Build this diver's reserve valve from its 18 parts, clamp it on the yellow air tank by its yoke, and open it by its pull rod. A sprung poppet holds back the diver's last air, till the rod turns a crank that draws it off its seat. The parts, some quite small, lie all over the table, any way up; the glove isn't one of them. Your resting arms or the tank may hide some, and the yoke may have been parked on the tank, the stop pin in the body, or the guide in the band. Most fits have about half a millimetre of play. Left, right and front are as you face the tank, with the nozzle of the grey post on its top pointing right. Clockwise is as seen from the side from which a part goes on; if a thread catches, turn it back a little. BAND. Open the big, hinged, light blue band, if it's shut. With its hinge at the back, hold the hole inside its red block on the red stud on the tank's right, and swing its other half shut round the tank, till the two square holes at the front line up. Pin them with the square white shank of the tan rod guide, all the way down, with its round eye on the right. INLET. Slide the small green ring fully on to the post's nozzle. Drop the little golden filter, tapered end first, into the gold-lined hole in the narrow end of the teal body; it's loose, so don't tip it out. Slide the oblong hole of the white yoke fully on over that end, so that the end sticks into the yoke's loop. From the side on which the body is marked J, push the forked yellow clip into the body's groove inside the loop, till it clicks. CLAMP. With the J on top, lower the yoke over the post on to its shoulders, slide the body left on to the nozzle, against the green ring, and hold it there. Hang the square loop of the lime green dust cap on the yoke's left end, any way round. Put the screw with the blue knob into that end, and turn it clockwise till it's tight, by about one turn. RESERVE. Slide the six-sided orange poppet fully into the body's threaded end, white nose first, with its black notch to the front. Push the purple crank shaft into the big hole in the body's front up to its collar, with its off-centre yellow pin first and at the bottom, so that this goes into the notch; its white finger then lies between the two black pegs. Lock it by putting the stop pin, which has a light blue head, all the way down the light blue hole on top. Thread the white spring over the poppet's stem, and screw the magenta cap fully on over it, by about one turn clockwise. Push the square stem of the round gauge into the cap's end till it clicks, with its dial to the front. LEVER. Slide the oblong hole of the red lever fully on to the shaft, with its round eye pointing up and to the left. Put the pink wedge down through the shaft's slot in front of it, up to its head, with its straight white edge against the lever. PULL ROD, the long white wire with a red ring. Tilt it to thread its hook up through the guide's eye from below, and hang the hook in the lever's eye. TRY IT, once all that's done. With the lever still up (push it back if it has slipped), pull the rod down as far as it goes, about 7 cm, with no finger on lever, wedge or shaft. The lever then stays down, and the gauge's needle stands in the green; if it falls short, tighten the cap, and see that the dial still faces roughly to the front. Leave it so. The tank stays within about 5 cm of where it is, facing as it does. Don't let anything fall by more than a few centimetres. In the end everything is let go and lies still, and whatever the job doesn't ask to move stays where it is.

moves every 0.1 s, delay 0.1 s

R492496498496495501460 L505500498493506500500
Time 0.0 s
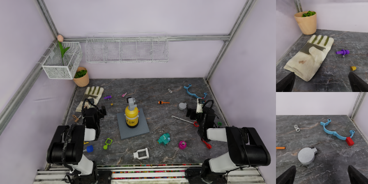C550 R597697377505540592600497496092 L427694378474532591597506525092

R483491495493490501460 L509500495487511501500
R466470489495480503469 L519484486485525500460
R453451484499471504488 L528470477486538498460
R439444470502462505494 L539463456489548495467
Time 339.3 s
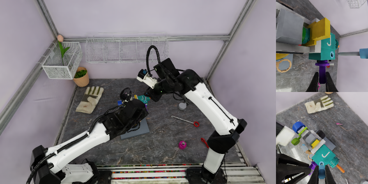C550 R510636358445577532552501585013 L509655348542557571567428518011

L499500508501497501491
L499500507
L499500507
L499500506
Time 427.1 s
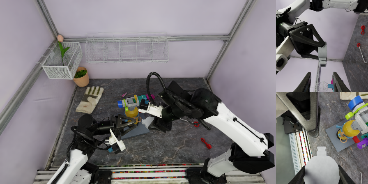C550 R513637318444582509522505597054 L498637319599494511507600495036

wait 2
L504501502498498499500
L509502504496495497500
L513502506496495497500
L513503509497494497500
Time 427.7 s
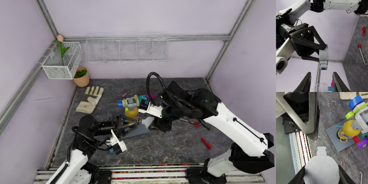C550 R513637318444583509522505597054 L501636318599492510508599494036

L508505511497494499500
L506505510498494500500
L506504508499495500500
L507503507499497500500
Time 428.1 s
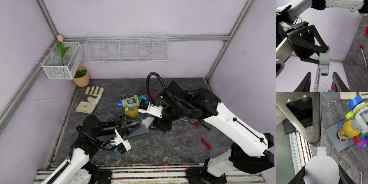C550 R513637318444583509522505597054 L504636319599491513510599492036

L508503508499497500500
L507501508500497500500
L506498505502497499500
L503496505503497499500
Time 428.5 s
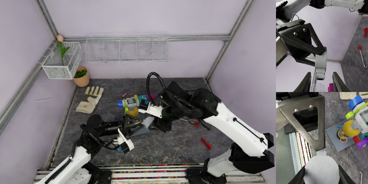C550 R513637318444583509522505597054 L507638320599492514509599488036

L501497505503497499500
L500497504503498499500
L500497503503498499500
L500497503503498500500
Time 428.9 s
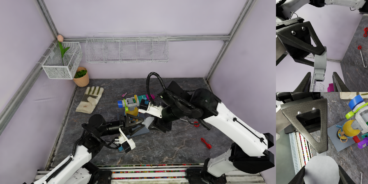C550 R513637318444583509522505597054 L507638321599492515509599488036

L500498503503498500500
L500498502
hold
hold
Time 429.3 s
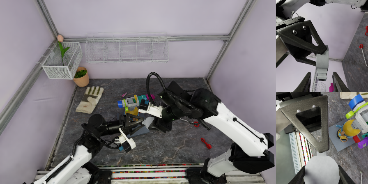C550 R514637318445583509522505597054 L507637321598492516510599490036

hold
hold
hold
L500501500499500500465
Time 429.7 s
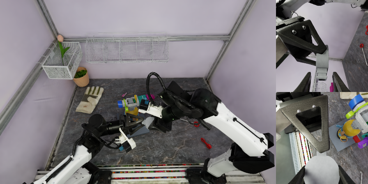C550 R514637318445583509522505597054 L507637321598492516510599491036

L500501500499500500465
L500501500499500500485
L500501500499500500486
L500501500499500500486
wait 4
R500500500500500500528
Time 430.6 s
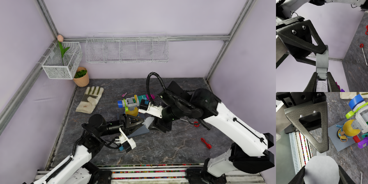C550 R514637318445583509522505597054 L507637321598492516510599491016

R500500500500500500528
R499500500500500500524
hold
hold
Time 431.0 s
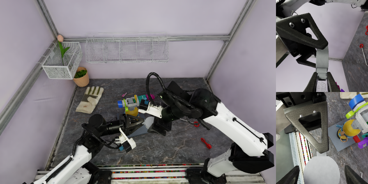C550 R513637318445583509523505597080 L507637322598492516510599490016

hold
R493493507503501512500
R485488513506502523500
R486484511508501532500
R487474506510500538500
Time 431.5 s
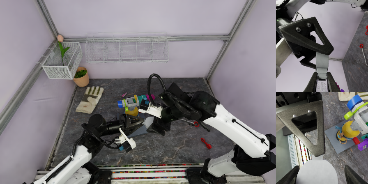C550 R513640320440579511524505597080 L507637322598492516510599490016

R489468502511499541500
R489467500511498542500
R490469500511498541500
R492470500511497540500
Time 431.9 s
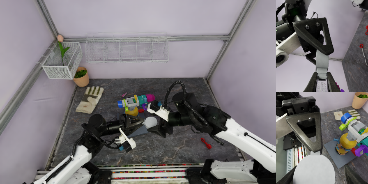C550 R513640320419555518525505597080 L507637322598492516510599490016

R494469499511497540500
R497467498511498540500
R497467496511498540500
R499467496511499540500
